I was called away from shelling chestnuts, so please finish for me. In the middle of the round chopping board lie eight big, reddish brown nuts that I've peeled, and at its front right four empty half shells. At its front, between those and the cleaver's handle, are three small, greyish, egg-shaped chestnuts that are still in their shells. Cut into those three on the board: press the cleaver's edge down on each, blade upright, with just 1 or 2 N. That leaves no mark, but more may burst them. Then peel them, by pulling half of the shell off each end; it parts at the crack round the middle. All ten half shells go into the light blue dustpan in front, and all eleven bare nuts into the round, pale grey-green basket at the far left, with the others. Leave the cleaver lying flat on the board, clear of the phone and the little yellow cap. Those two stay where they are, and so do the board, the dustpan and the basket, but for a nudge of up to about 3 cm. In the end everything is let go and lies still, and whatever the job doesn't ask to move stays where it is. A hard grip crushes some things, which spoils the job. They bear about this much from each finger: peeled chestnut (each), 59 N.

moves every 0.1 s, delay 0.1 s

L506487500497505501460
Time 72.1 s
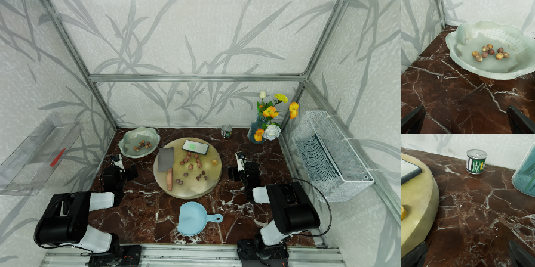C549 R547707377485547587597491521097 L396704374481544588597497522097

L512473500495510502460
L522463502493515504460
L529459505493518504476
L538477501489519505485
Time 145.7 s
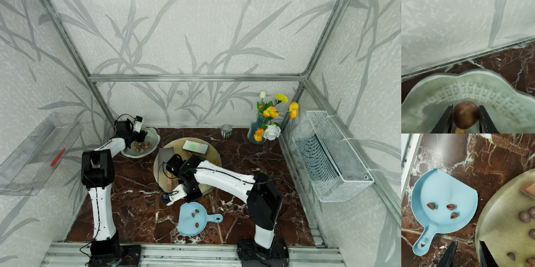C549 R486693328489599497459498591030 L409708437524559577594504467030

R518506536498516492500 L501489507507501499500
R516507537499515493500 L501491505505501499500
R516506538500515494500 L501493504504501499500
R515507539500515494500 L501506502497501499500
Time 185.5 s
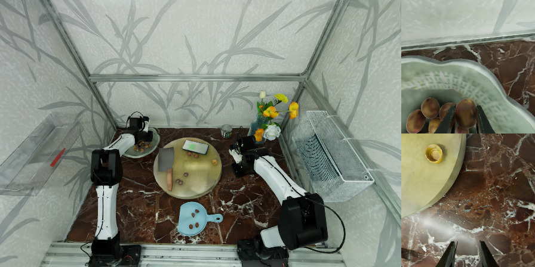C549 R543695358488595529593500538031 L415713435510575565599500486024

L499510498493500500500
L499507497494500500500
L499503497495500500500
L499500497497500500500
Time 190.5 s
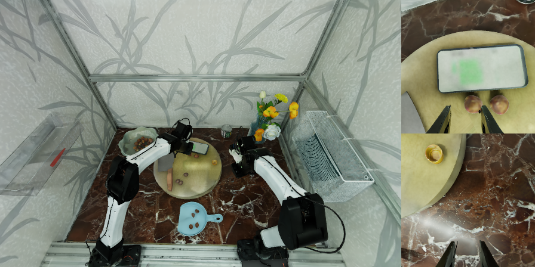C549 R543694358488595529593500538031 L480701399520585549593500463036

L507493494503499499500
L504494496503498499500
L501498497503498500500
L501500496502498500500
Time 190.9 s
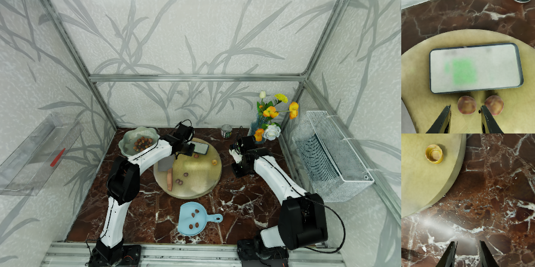C549 R543694358488595529593500538031 L481702399521584549593499463036

L501500496
L501498497
L501497496
L501496496
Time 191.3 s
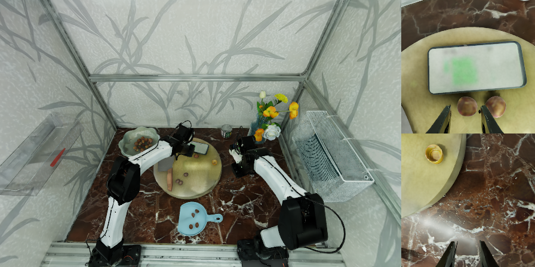C549 R543694358488595529593500538031 L481704399521584550593499463036

L501496496
L501495496
L501496496
L501495496
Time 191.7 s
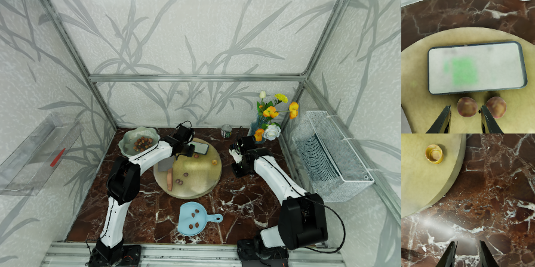C549 R543694358488595529593500538031 L481704398520584550593500463036

L501493497
L501490499
L500490501
L499492501
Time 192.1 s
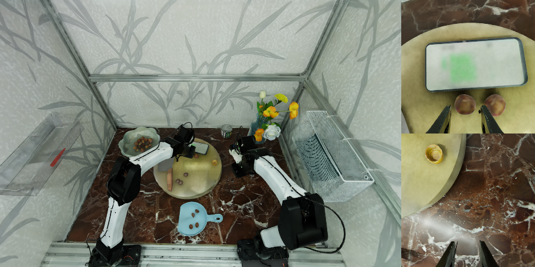C549 R543694358488595529593500538031 L482704398519584551593500464036

L500496501
hold
L499503500
L499503500
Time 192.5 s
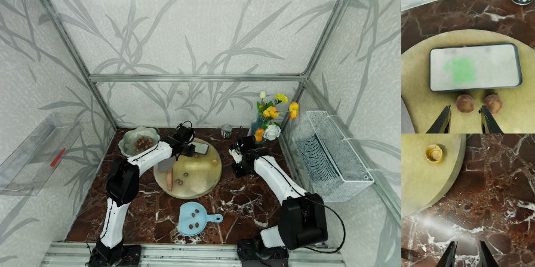C549 R543694358488595529593500538031 L482702398520583552593500464036

L499503500
L499503500
L500503500
L500503499
L500503499
L499503500
L499503500
L500502499
L500509499
L500515500
L500514500
L501514502
L502514503
L501517503
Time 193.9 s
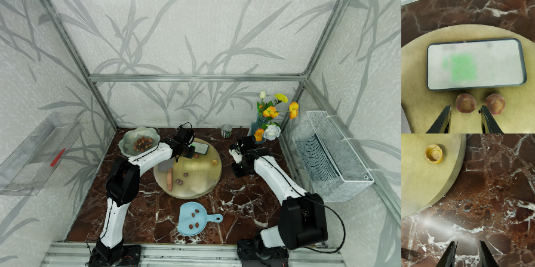C549 R543694358488595529593500538031 L481705397520583552593500464036

L501516502
L501516502
L502518502
L501520502
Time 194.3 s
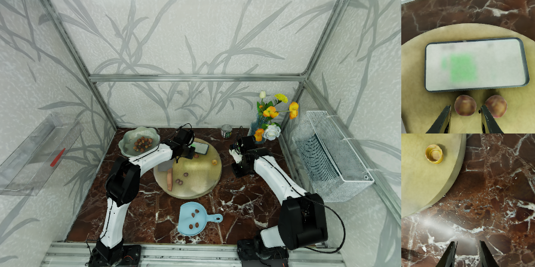C549 R543694358488595529593500538031 L482706397520583552593500464036

L501522501
L501521501
L501518501
L500515501
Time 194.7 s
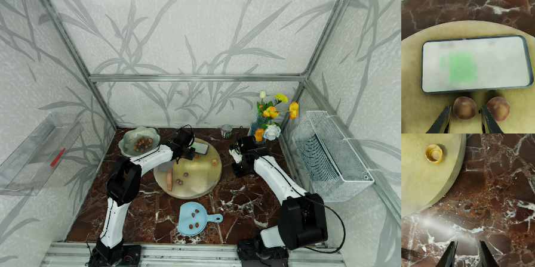C549 R543694358488595529593500538031 L482708397520583552593500464036

L500513501
L500514501
L500513500
L500509499
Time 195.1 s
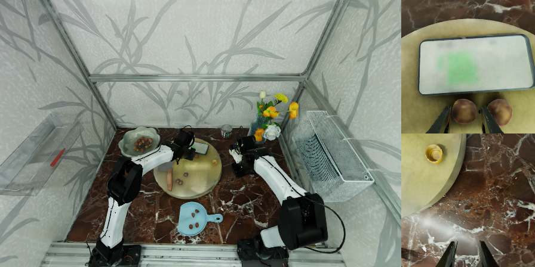C549 R543694358488595529593500538031 L482711398520583552593500464036

L501503499500500500495
L501498501501500500495
L501498501501500500492
L500498501500500500492
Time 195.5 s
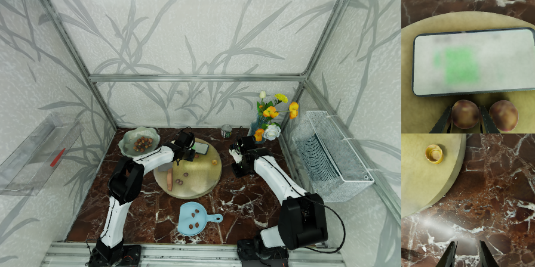C549 R543694358488595529593500538031 L482712398520583551593500464030

L500498501500500500492
L500498501500500500492
L500498500500500500495
L500498500500500500506
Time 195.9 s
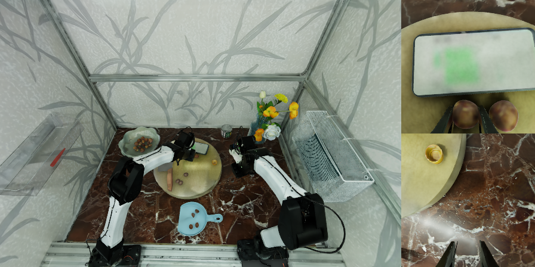C549 R543694358488595529593500538031 L482712398520583551593500464029

hold
hold
hold
hold
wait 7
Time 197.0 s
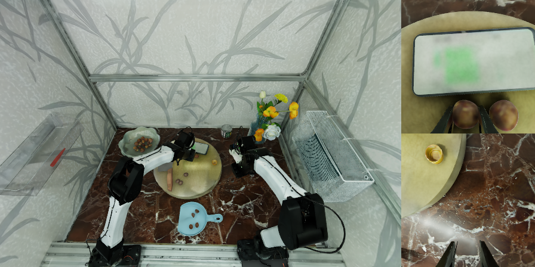C549 R543694358488595529593500538031 L482712397520584551593500464029

hold
hold
L500476500
L500454499
L495443501
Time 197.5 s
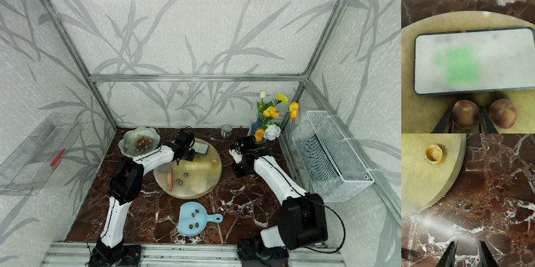C549 R543694358488595529593500538031 L482710398519584550593500464029

L489441501
L478450500
L469458502500500501500
L459471505
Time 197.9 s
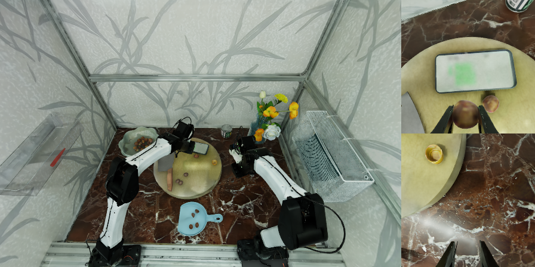C549 R543694358488595529593500538031 L479695400520583552593500464029

L455480506500500502500
L455487506
L456492505
L458498503
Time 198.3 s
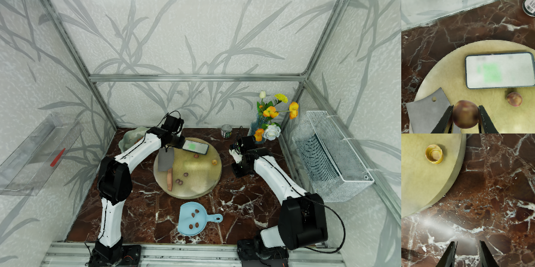C549 R543694358488595529593500538031 L465691404517584551594502466029

L460499505500502500500
L461498507
L461495508503502499500
L461496508503502499500
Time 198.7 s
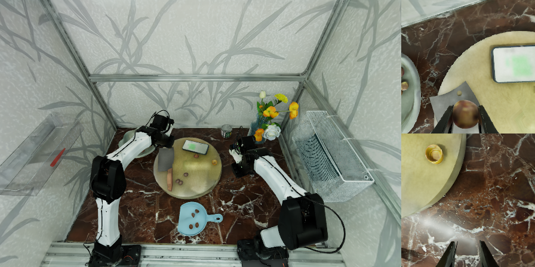C549 R543694358488595529593500538031 L453694406516586549594502466029

L461495508503502500500
L462494509504503499500
L462495509504503499500
L462497508504503499500
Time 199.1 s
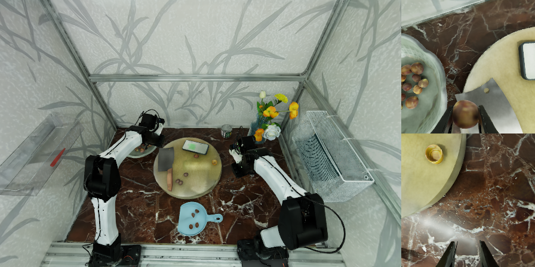C549 R543694358488595529593500538031 L438696409515586549594503467029

L462498509503502500500
L463500509503503500500
L463503509502503500500
L464509510502503500500
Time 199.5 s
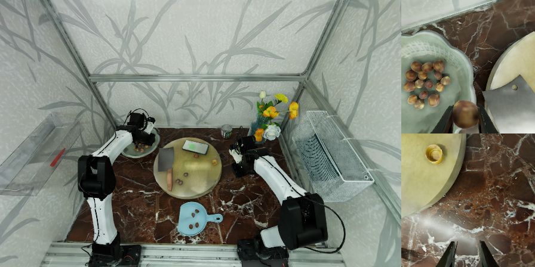C549 R543694358488595529593500538031 L426695411514585550594504467029

L465516511
L478528510
L489534508
L499530505
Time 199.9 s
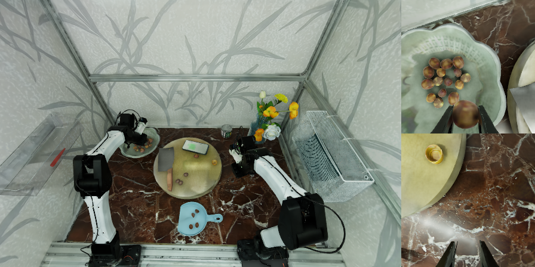C549 R543694358488595529593500538031 L415700414514585551594505467029

L502523502
L502514502
L502510501
L502510500
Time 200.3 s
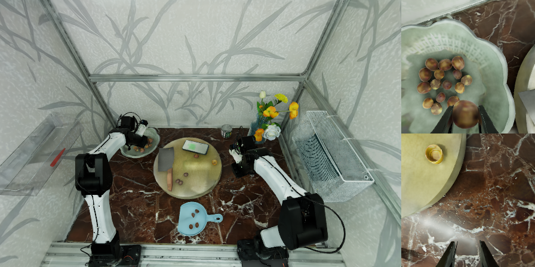C549 R543694358488595529593500538031 L415703415514584552594505465029

L501511499
L502511498
L501518497495500499500
L500522498492500500500
